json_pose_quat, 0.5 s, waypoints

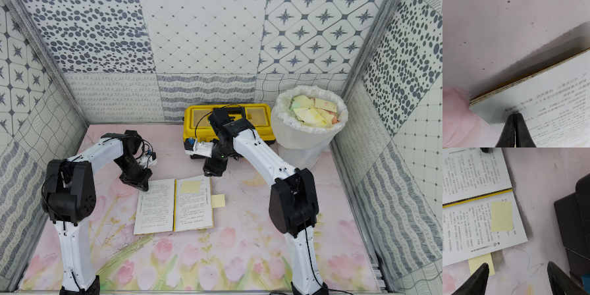R 411 -23 145, 14 41 -90, 98 -18 7, 66. L 389 223 26, -12 -20 -97, -34 -91 23, 0. Camera -111 -64 884, 63 0 -78, 0 -100 0
{"right": {"position": [0.411, -0.023, 0.145], "rotation": [0.112, -0.745, -0.629, -0.192], "gripper": 0.066}, "left": {"position": [0.389, 0.223, 0.026], "rotation": [0.109, 0.977, -0.177, -0.040], "gripper": 0.000}}

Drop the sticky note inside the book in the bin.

{"right": {"position": [0.401, 0.006, 0.102], "rotation": [0.113, -0.697, -0.696, -0.127], "gripper": 0.070}, "left": {"position": [0.386, 0.219, 0.013], "rotation": [0.109, 0.976, -0.180, -0.053]}}
